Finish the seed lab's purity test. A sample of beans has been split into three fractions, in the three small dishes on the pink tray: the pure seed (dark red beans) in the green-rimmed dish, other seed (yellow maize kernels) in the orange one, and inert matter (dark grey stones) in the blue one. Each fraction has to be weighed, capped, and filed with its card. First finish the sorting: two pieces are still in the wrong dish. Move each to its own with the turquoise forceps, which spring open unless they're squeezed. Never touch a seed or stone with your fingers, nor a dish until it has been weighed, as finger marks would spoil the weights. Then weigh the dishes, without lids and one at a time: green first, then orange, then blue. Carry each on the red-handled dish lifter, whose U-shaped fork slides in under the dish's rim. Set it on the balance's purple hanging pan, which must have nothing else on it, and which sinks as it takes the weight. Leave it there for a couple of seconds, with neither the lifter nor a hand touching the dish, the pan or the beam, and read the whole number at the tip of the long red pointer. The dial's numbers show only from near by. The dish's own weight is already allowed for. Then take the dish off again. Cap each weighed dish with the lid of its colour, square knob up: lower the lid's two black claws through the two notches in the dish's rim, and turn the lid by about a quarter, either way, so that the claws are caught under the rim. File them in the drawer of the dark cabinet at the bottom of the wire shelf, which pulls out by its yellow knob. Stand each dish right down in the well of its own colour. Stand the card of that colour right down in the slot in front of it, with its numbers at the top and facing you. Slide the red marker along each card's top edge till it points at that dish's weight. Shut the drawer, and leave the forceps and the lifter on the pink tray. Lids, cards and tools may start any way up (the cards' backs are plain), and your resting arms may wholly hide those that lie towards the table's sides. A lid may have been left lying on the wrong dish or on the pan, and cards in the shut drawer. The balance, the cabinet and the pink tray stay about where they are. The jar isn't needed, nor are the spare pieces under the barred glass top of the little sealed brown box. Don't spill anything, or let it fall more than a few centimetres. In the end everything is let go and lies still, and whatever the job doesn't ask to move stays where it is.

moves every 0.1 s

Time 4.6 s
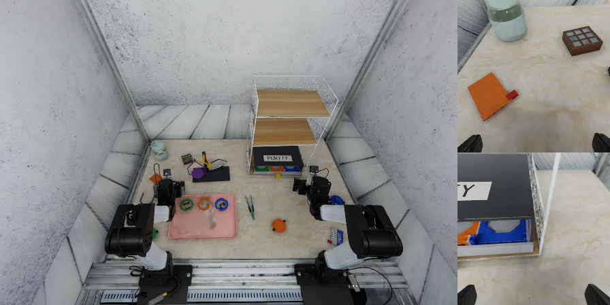C549 R593705388510545589599499489093 L424710385477548585597512520093

R499491490499500500500 L501491490499500500500
R498482480497499500500 L503481480497501499500
R497477473495499500500 L505475474496502499500
R496480471492499500500 L506476473494502498500
R496493469487499500500 L508489471489503497500
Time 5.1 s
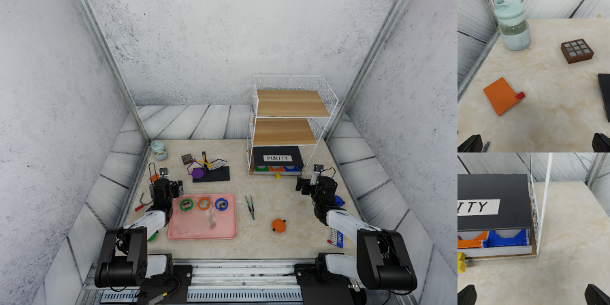C549 R593694381510544589599499490093 L424699379478547585597511519093

R495499470484498501500 L509495471486503497500
R494494472485498501500 L511490473487504496500
R493490472486498501500 L512484475488504496500
R492490471485498501500 L512482475488504496500
R492490469485498501500 L512483473487504496500
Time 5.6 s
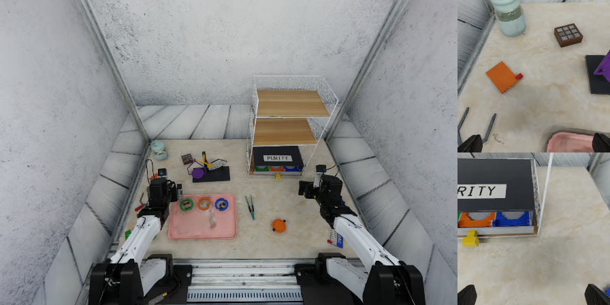C549 R591688372508555583600498492093 L427693369482558579598510515093

R493490468484498501500 L512484471486504496500
R493489466483498501500 L513484469485505495500
R492487464482498501500 L513482467485505495500
R492487463482498501500 L513481465485505495500
R492486460482498502500 L514480462484505495500
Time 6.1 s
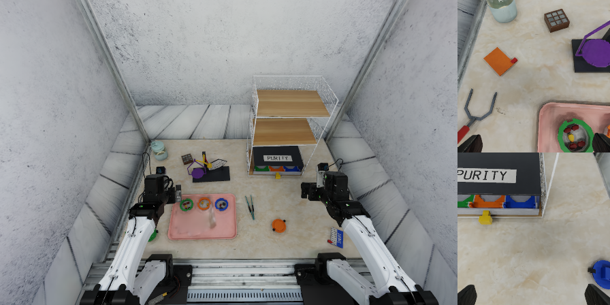C549 R588680362505567574600497496093 L431684360489569571599507509093

R493487457481498502500 L515479460484505495500
R492484455481498502500 L516477458484505495500
R490482452482498501500 L516476455484505495500
R490480449482498501500 L516474451484504495500
R491479445483499501500 L516472448485504495500
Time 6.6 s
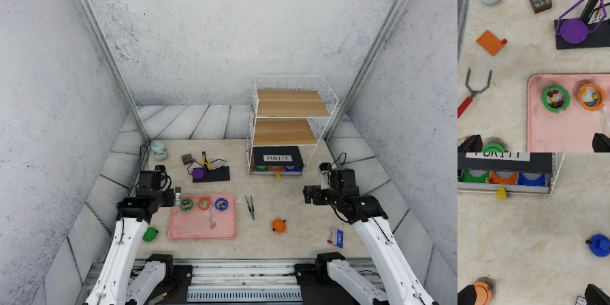C549 R584669349500578562600499501093 L436672348497579561600503501093

R497488458486501501500 L511482459488502496500
R501498470489502500500 L505494471491501498500
R504506481492503499500 L501503482493500499500
R504504488495502499500 L501502489495500499500
R503501493497502499500 L502499493
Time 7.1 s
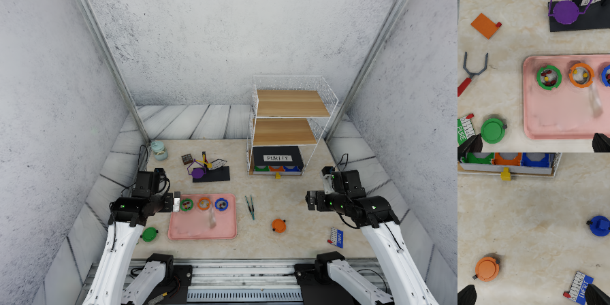C549 R583667341499583556600500501093 L438669340499584554600502500093

R502500495 L502497495
R502499496 L502496497
R501498498 L501496499
L501498500
hold
